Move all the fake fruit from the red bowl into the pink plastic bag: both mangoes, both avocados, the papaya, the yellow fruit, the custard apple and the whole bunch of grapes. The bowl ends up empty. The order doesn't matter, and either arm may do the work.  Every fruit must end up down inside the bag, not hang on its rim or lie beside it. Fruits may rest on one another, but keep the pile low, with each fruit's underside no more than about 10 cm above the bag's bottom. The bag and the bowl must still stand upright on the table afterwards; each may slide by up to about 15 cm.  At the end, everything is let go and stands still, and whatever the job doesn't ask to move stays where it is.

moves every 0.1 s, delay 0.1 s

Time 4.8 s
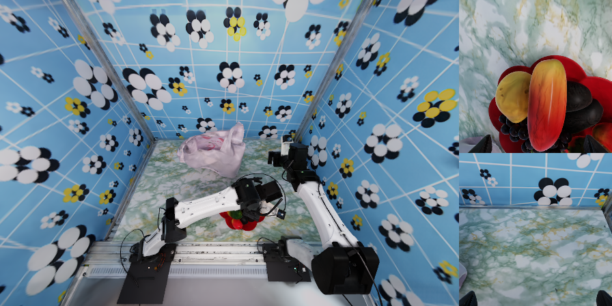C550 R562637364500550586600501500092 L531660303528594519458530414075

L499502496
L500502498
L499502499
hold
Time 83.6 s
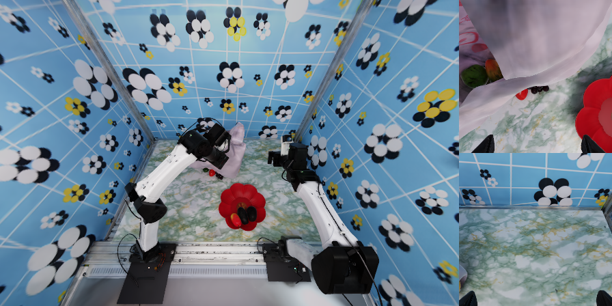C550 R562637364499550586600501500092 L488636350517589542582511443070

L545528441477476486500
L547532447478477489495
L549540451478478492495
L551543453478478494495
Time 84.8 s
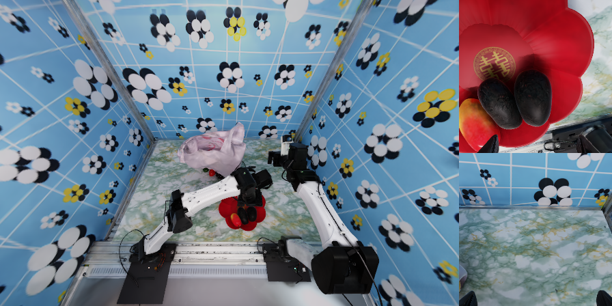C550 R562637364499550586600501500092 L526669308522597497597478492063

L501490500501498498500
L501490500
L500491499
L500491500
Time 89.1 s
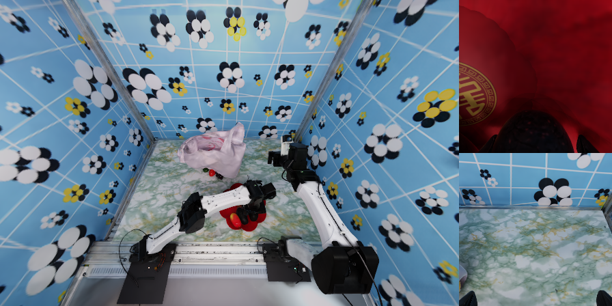C550 R562637364499550586600501500092 L532693306515599495599485505063

L497499499
L497499499
L497499499
L498499499
L498499499
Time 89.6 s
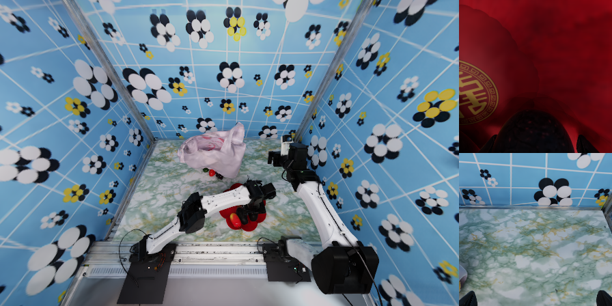C550 R562637364499550586600501500092 L531693306514599494599486505063

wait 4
L499498500
L499498500
L499498500
L500498500
L500498501
L500498501
L500498501500500500460
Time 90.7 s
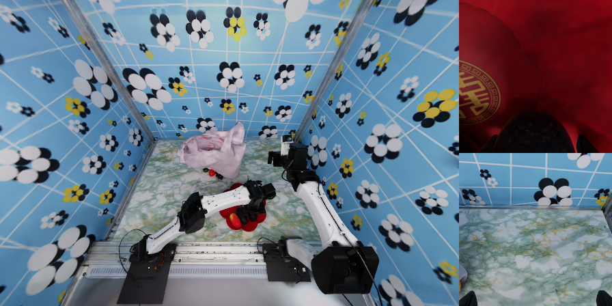C550 R562637364499550586600501500092 L531694306514599494599487506063

L500498500500500500460
L502498501501500499460
L504497502501500498460
L504497502501500498460
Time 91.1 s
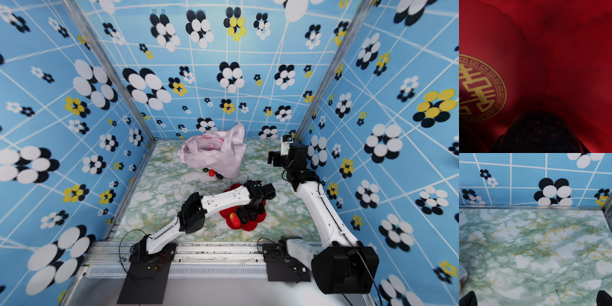C550 R562637364499550586600501500092 L530694306512599493599488506052

L504498502
L504487502501500496490
L503476502502500494490
L502457502503500491490
L502439502504500488490
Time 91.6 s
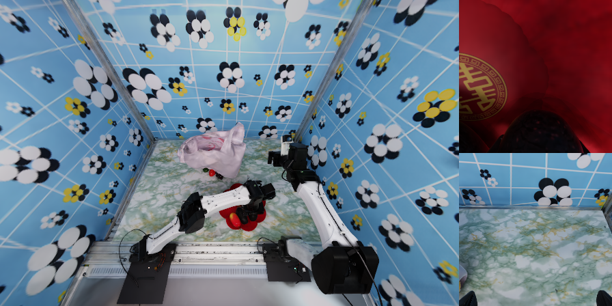C550 R562637364499550586600501500092 L530692306513599494599488506051

L500424504506500486490
L496420505506500486490
L482424514508502490490
L469428524511503493490
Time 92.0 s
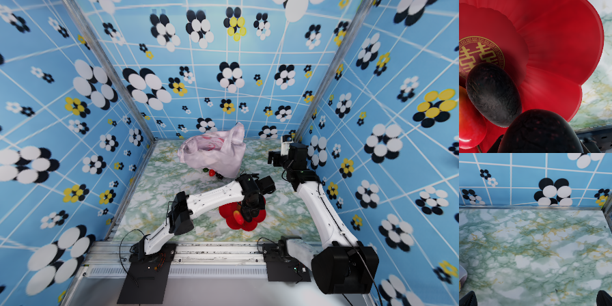C550 R562637364499550586600501500092 L529672306524597498597476505051

L451439535514506498490
L439447543518507503490
L432455546519509507490
L430461546520510510490
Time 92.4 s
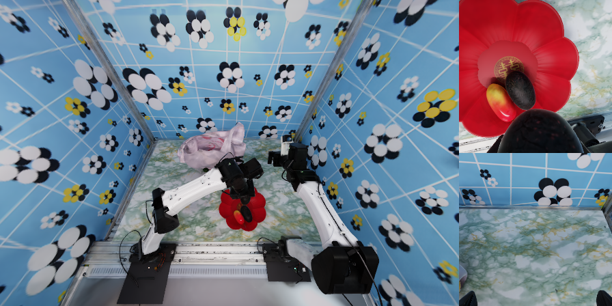C550 R562637364499550586600501500092 L516653316529595508596471500051

L430464546520512511490
L429465545520512512490
L430462546520513512490
L431461547521513513490
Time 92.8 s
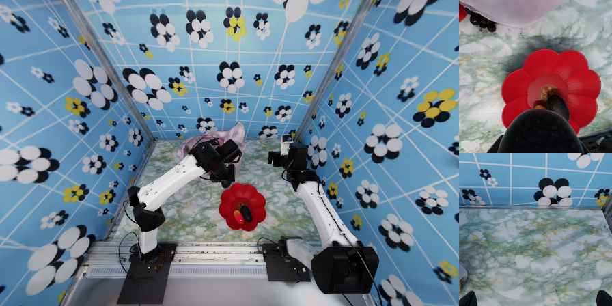C550 R562637364499550586600501500092 L495641332523595522597479490051

L438463553522513513490
L446463559524514512490
L460467561524514510490
L471472561523514509490
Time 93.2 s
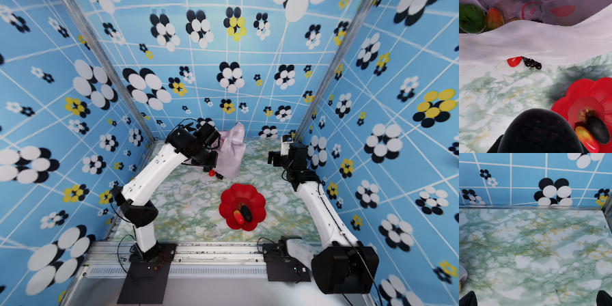C550 R562637364499550586600501500092 L475632348516592536598491480051

L487478554521512507490
L497486549518511506490
L503495536513508505490
L505497525509505503490
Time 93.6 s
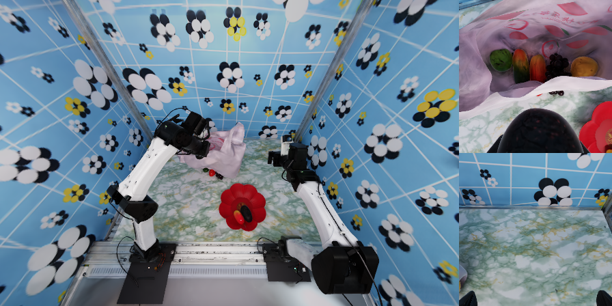C550 R562637364499550586600501500092 L468626361515586549595500470051

L505495518508503501490
L504495515507502501490
L504496515506501501490
L503497514505501501490
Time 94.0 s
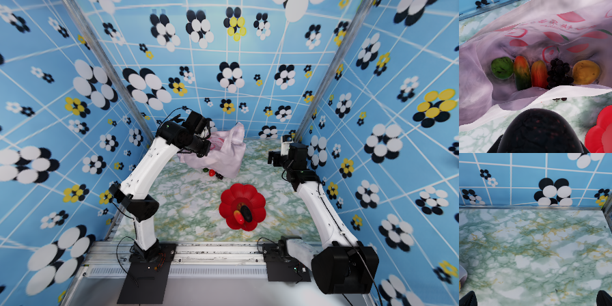C550 R562637364499550586600501500092 L469626363515585551594503467051

L503497512505500500490
L502498509503500500490
L501498505
hold
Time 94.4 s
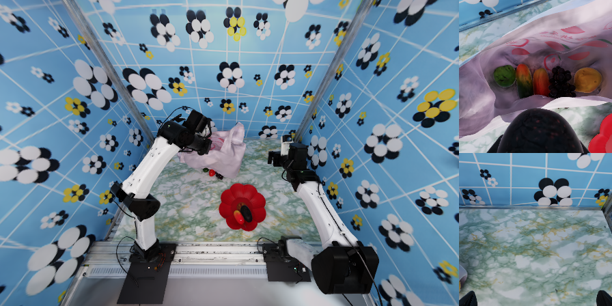C550 R562637364499550586600501500092 L469625366515583554594505466051

hold
hold
hold
hold
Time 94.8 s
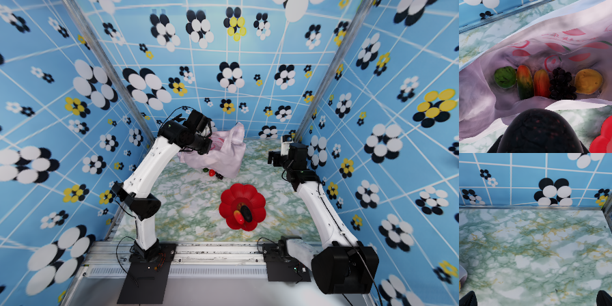C550 R562637364499550586600501500092 L470625366515583554594505466051

hold
L499501498
L500502498
L501511509501500503490
L503520520503501507490
L505534535505502513490
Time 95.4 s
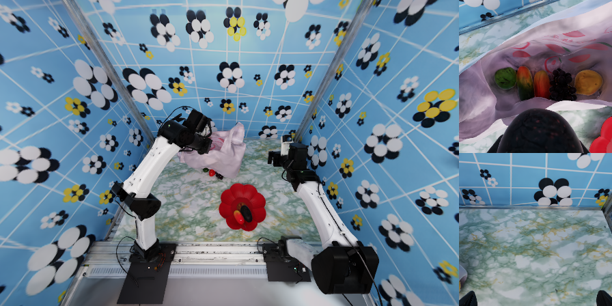C550 R562637364499550586600501500092 L470626367515582555594506466051

L506545546505503517490
L499556550503503519490
L491559549502503520490
L480558543499502520490
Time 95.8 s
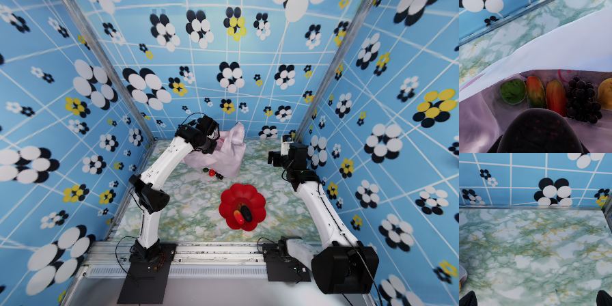C550 R562637364499550586600501500092 L471641379503583556591521464051

L475558538497502520490
L477559529495501518490
L481559522494501515490
L489553513494501511490
